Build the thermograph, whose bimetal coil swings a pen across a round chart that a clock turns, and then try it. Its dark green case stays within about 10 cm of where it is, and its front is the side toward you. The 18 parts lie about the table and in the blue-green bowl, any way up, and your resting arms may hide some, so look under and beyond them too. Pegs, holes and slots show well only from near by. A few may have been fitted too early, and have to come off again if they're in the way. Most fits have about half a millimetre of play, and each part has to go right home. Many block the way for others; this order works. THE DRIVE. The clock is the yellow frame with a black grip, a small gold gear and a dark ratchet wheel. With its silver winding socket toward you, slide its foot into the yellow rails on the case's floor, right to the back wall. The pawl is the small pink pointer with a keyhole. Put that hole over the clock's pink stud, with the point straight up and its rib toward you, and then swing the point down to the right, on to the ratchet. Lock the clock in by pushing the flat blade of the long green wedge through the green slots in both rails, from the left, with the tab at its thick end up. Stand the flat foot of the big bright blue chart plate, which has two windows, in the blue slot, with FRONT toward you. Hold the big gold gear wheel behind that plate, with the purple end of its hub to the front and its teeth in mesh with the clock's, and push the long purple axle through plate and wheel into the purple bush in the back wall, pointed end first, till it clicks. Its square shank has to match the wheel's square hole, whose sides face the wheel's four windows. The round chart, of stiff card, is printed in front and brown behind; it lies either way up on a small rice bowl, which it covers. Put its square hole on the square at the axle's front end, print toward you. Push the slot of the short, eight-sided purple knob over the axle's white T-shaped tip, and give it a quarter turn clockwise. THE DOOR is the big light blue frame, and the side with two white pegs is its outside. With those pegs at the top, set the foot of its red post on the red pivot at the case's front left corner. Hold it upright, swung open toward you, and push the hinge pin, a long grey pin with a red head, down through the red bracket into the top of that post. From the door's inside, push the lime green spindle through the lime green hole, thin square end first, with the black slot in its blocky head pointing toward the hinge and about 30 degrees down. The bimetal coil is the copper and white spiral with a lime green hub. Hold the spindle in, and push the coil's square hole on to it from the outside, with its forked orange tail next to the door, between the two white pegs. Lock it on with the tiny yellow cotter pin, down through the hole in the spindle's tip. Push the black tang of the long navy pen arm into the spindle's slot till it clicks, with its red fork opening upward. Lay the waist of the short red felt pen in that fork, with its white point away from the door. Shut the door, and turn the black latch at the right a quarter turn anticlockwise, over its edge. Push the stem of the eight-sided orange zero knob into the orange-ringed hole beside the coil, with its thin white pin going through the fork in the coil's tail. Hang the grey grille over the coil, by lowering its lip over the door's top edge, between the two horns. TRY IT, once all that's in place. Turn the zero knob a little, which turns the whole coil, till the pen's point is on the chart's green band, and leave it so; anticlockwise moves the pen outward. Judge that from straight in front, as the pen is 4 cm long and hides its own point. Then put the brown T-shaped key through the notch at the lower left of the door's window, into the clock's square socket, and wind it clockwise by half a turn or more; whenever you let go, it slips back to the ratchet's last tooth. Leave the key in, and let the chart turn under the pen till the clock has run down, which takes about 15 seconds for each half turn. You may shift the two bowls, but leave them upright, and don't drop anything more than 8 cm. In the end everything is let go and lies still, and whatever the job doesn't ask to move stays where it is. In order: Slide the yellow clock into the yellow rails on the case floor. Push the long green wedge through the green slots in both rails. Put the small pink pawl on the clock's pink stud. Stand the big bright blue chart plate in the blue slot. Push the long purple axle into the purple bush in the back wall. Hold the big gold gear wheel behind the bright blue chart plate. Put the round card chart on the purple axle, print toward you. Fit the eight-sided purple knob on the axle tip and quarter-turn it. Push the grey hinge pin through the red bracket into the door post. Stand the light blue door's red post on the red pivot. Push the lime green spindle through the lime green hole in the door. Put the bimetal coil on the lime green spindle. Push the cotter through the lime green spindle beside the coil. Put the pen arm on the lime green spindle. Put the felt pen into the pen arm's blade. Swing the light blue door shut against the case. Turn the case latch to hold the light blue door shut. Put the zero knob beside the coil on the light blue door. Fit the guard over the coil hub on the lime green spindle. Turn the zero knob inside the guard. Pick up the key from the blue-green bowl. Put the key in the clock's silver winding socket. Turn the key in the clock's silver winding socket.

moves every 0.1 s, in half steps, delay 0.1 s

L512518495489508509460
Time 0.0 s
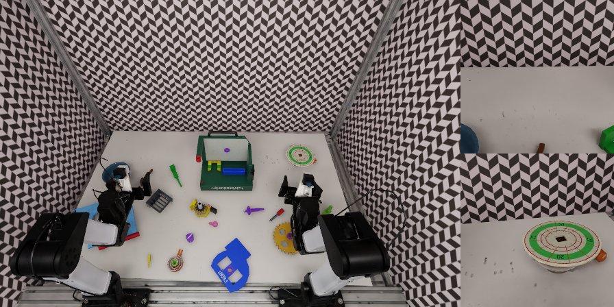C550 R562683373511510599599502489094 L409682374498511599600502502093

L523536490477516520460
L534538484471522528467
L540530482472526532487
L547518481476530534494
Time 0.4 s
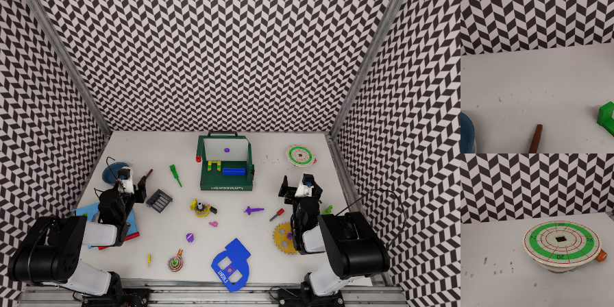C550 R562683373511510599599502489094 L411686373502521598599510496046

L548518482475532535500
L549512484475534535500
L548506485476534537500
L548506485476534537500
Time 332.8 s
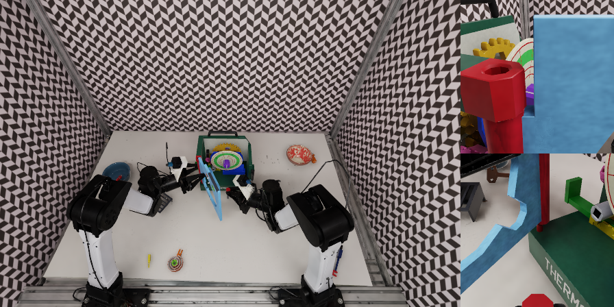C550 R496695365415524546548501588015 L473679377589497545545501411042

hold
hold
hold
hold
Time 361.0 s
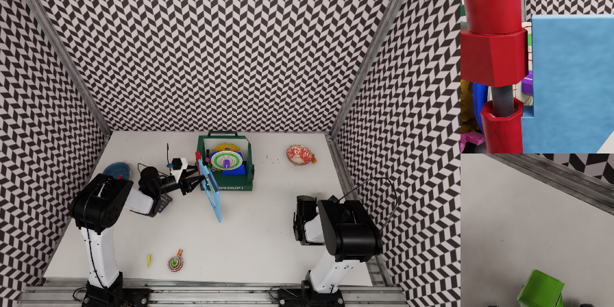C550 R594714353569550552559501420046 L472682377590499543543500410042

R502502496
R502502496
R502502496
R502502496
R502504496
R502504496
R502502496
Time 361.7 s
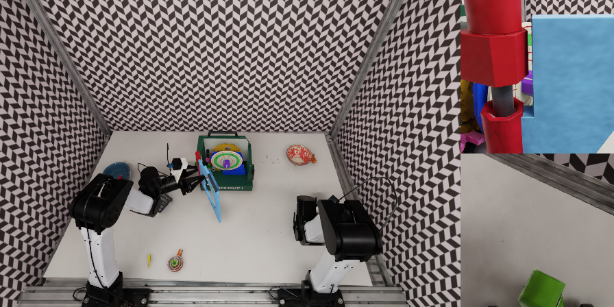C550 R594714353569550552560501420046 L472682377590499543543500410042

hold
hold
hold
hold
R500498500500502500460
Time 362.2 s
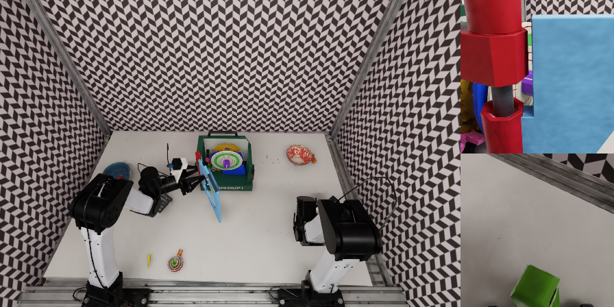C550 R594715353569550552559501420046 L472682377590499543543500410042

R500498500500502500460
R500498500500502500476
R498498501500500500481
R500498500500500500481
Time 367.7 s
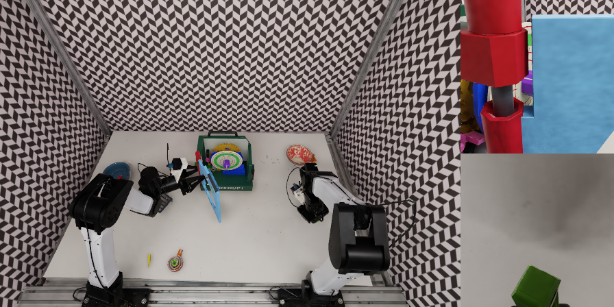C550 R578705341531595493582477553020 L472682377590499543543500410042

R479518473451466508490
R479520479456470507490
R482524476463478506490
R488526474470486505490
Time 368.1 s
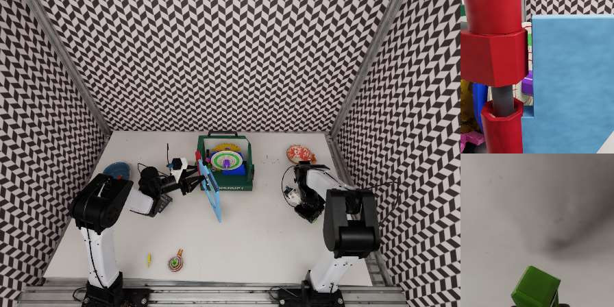C550 R576707342531593483573488568020 L472682377590499543543500410042

R491524468476490505490
R492522470479492503490
R491524471480494504490
R492528470480494504490
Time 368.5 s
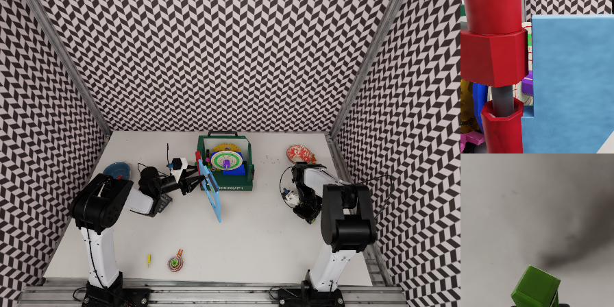C550 R576709342531593480570492571020 L472682377590499543543500410042

R492530467480494504490
R492524467480496504490
R493520464481496503490
R493518464481496503490
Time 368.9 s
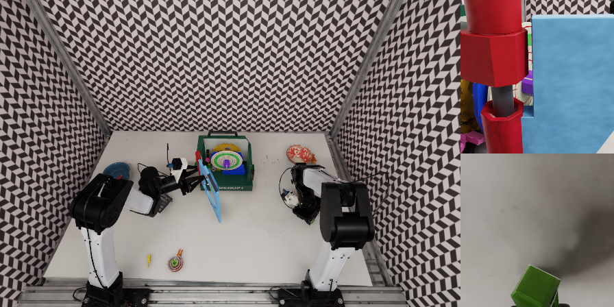C550 R576711342531593479570492571020 L472682377590499543543500410042

R493516464481496503490
R493514464481496503490
R493514464481496503490
R494512468481498503490
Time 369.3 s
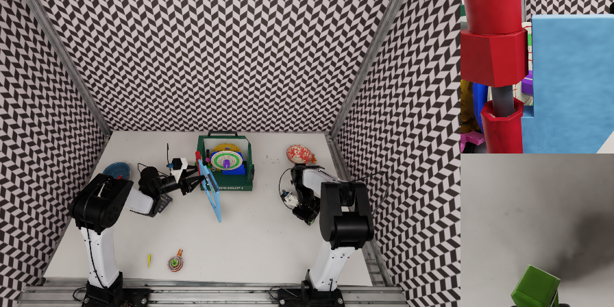C550 R576712342532592478569493572020 L472682377590499543543500410042

R495506476487498503490
R494504481490500504490
R495504485493500504490
R496504490
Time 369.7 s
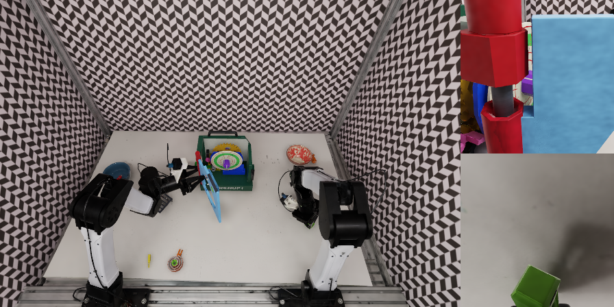C550 R576713339532591474568497573020 L472682377590499543543500410042

R498504494
R497504497
R496502498
R496502498
R496502498
R497502500
R497502500
R497502500
R497502500
R497502500
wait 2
R499500498
R499500498500500500524
R499500498500500500524
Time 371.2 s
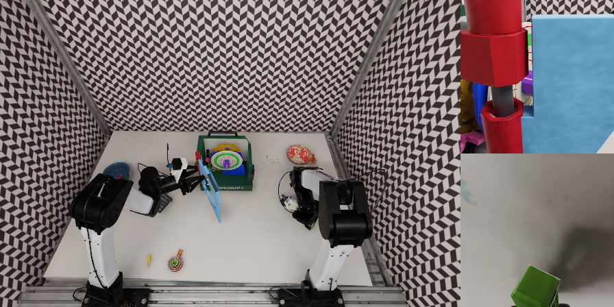C550 R575713338532591472568499573021 L472682377590499543543500410042

R500500500500500500520
R508492512505498496500
R509490513506498495500
R509490513505498493500
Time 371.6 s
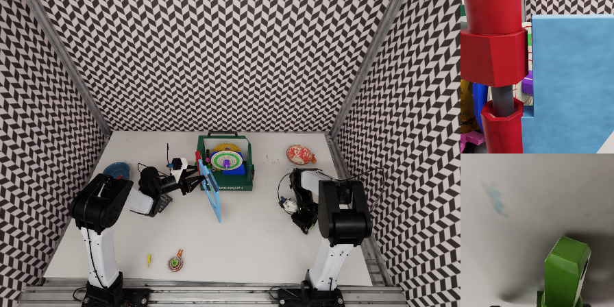C550 R574714336528591469569503573043 L472682377590499543543500410042

R509490513505498493500
R509490513506498495500
R506492510505498496500
R504494507
R502494506
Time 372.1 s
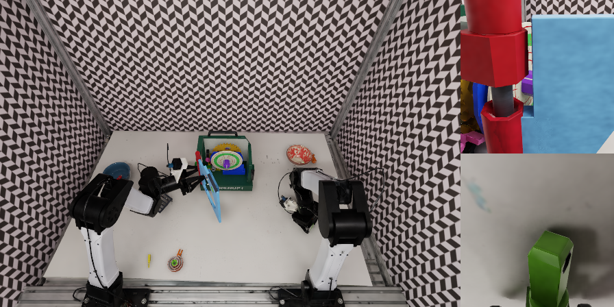C550 R575714337531591471568501573043 L472682377590499543543500410042

R500496506
R500496503
hold
hold
hold
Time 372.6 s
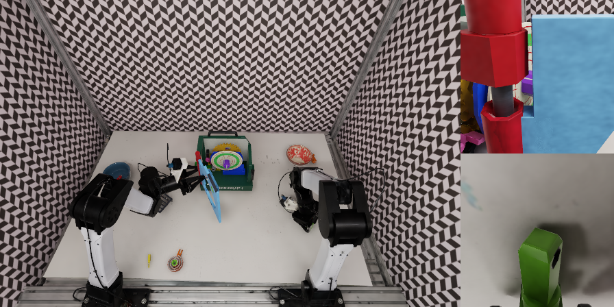C550 R575713338531591472568500573043 L472682377590499543543500410042

hold
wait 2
R489484499498498504500
R477466501495498510500
R474446507504496517500
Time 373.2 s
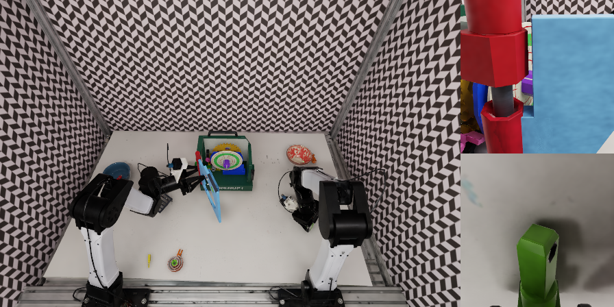C550 R575712338531591472567499574043 L472682377590499543543500410042

R476434505514498525500
R483438499520498533500
R487446500524498537500
R493466501526498539500
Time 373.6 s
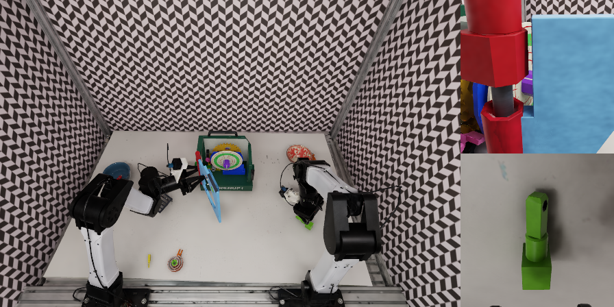C550 R572701341523596484566497575043 L472682377590499543543500410042

R492484499526496539500
R493504495527496540500
R493514495528494542500
R496520498530494540500
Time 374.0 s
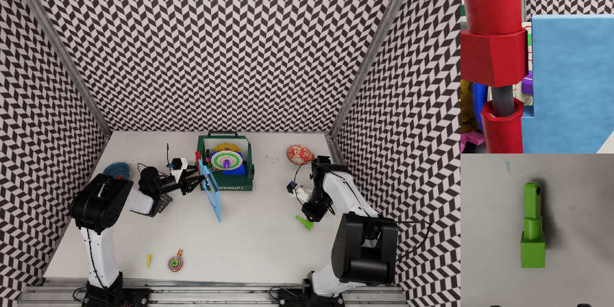C550 R574696340507600498567497575043 L472682377590499543543500410042

R494520502533492541500
R494520505535492541500
R494520505535492541500
R495520504537494540500
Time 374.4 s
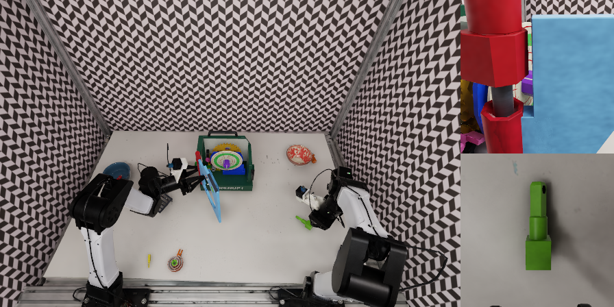C550 R576698337490599511567498574043 L472682377590499543543500410042

R497518503534494536500
R492512507528494529500
R492510509525494526500
R492510509524496524500
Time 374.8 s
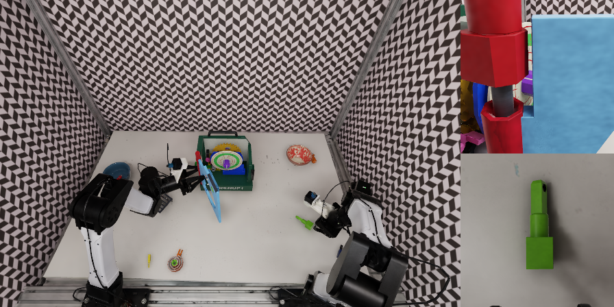C550 R578700335477594523567498574043 L472682377590499543543500410042

R497514503522500526500
R496514501517500522500
R496514501514502519500
R496514498510502518500
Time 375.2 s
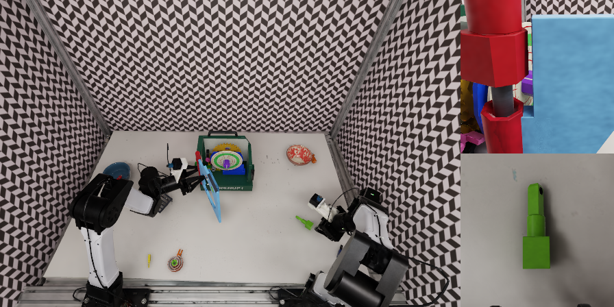C550 R579701335470590531568498573043 L472682377590499543543500410042

R493516498507504518500
R492514499505502515500
R489514502503500513500
R489512502503502513500
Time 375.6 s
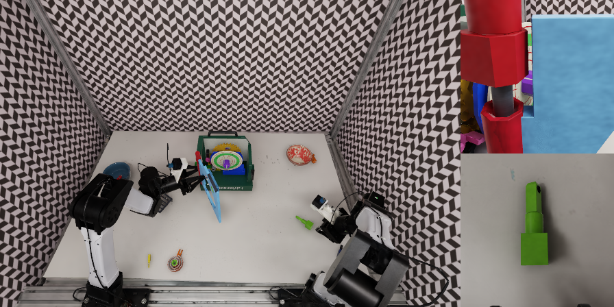C550 R580702334468589533569497573043 L472682377590499543543500410042

R489512502502502511500
R489512502502502511500
R491510502502502509500
R496506501502502506500
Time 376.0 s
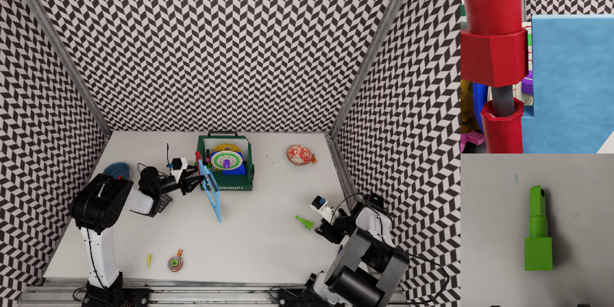C550 R579703334465587534569499573043 L472682377590499543543500410042

hold
hold
hold
hold
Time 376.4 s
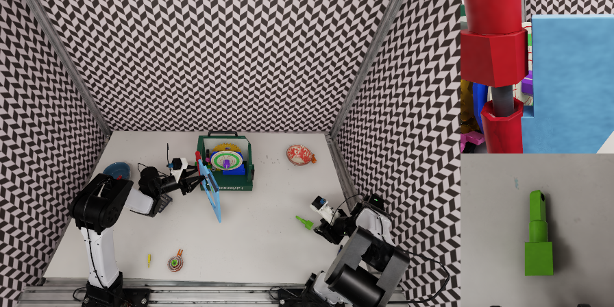C550 R579703335464586535569500572043 L472682377590499543543500410042

hold
R502508506491504489500
R506516513482510479500
R496524522479504476500
R490526525483502478500
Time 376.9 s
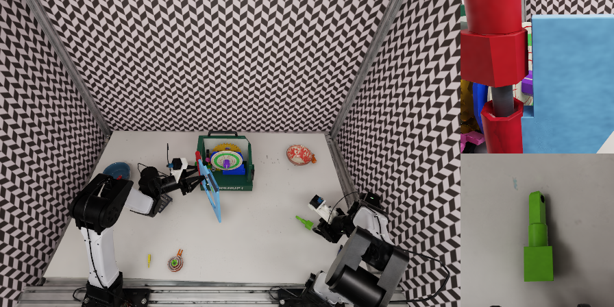C550 R577704336466589532569500572043 L472682377590499543543500410042

R499520520488502484500
R506518516494504487500
R508522512495506488500
R504524510496504490500
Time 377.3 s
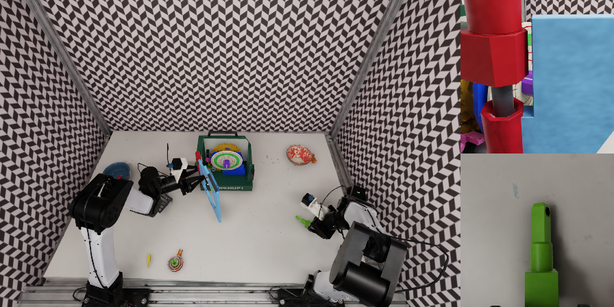C550 R575708338470592526568501573043 L472682377590499543543500410042

R504518507498502491500
R505516506498502491500
R504514507499502493500
R501518504498502494500
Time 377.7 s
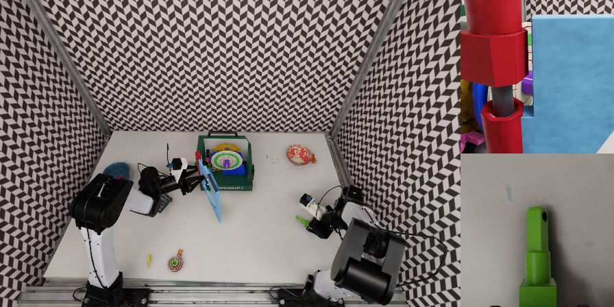C550 R575711339472592526569501573043 L472682377590499543543500410042

R500520503498500494500
R500518503498500494500
R501512504498500494500
R504506505498502494500
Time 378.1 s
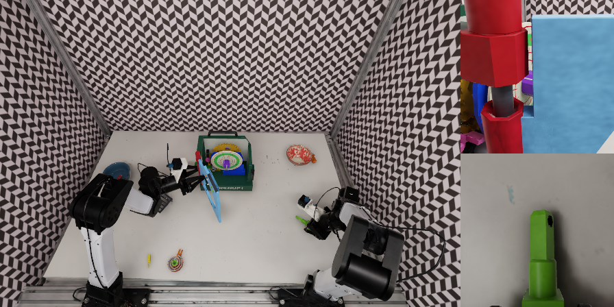C550 R574713339471592525568502573043 L472682377590499543543500410042

R505504503499502493500
R505502503499500493500
R504502502499500493500
R504502502499500493500
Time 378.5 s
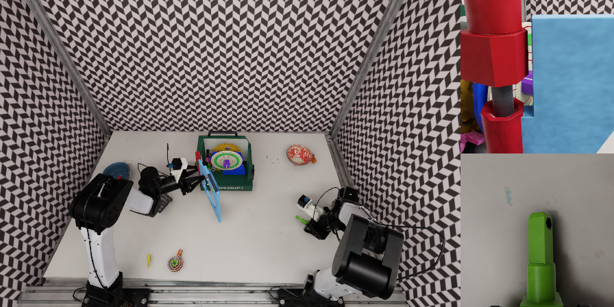C550 R574714339472593525569502573043 L472682377590499543543500410042

R504500502
R504500502
hold
hold
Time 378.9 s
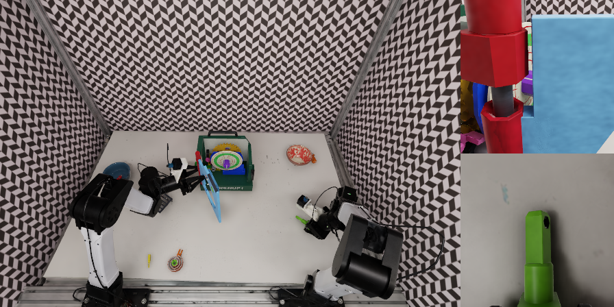C550 R574714339474593524569500573043 L472682377590499543543500410042

hold
hold
hold
R500498500500500500460
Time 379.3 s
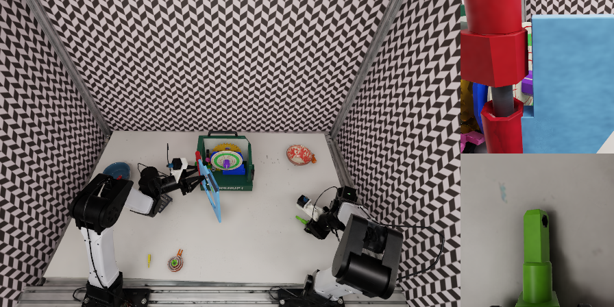C550 R574714339474594524569500573043 L472682377590499543543500410042

R500498500500500500460
R500498500500500500480
R500498500500500500481
R500498500500500500481
R500498500500500500481
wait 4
R493470498500496503490
R488442495501494504490
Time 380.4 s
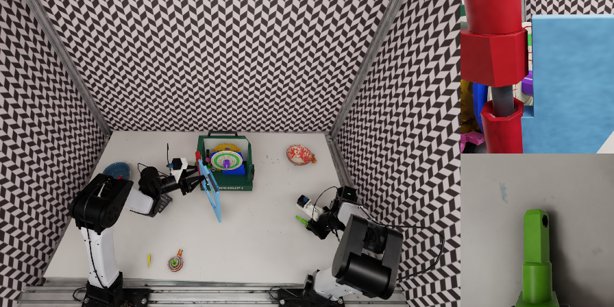C550 R574714339474594524569500573020 L472682377590499543543500410042

R476422505513484502490
R464418513523476502490
R448430510528468502490
R443438510531464505490
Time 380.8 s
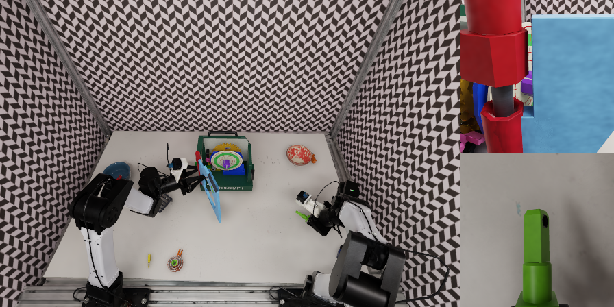C550 R571703340474592529564494576020 L472682377590499543543500410042

R441442514534462505490
R441444514534460505490
R438446514535460504490
R438444514535460504490
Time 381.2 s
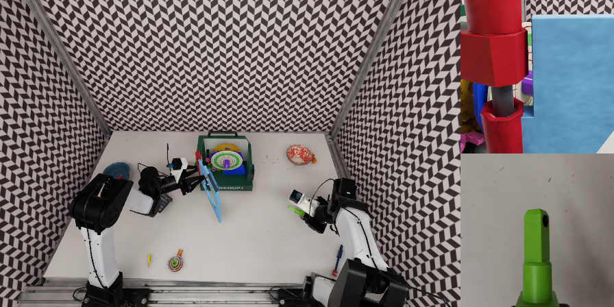C550 R563694341469587539550480584020 L472682377590499543543500410042

R439444515537460503490
R441444517537460503490
R440442520537460503490
R440438523539460503490
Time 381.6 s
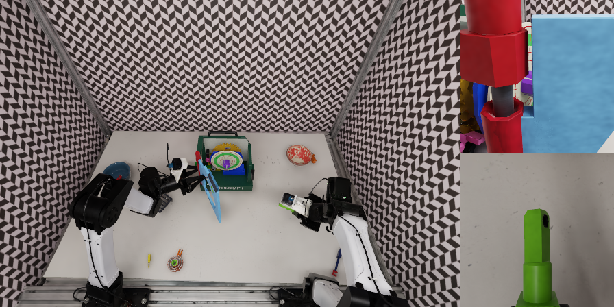C550 R554686342461580545533467588020 L472682377590499543543500410042

R440432525541460502490
R441426530545460500490
R441420533548460501490
R442418534549462502490
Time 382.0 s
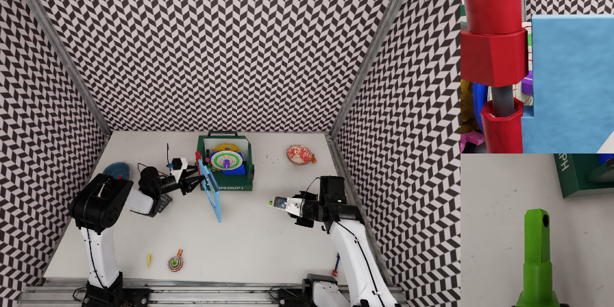C550 R545679343452573549517453587020 L472682377590499543543500410042

R441418535549462502490
R439416540551462501490
R433416545554462501490
R428418549554464501490
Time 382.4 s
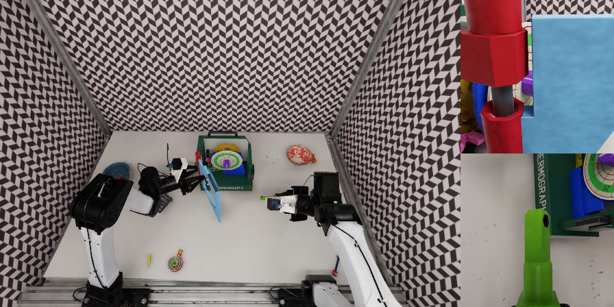C550 R536671345443564552501438578020 L472682377590499543543500410042

R421436547547464502490
R419452544539464503490
R439464537531474502490
R448462537530478504490
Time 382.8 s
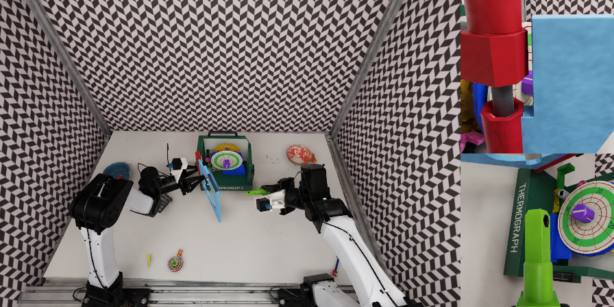C550 R525666349434556550488427567020 L472682377590499543543500410042

R451458538532480504490
R449460539532480504490
R455462536530482504490
R469462532525488505490
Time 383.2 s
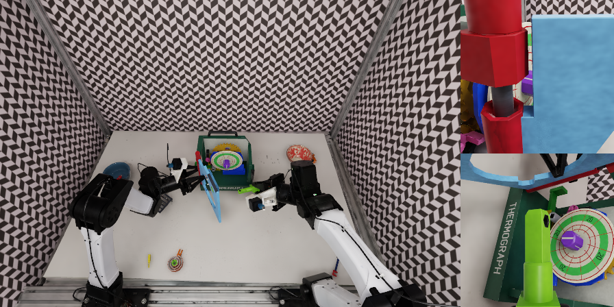C550 R518665352429553547482422560020 L472682377590499543543500410042

R472462529522488504490
R473464526522488504490
R471468525521488503490
R471470525520488504490
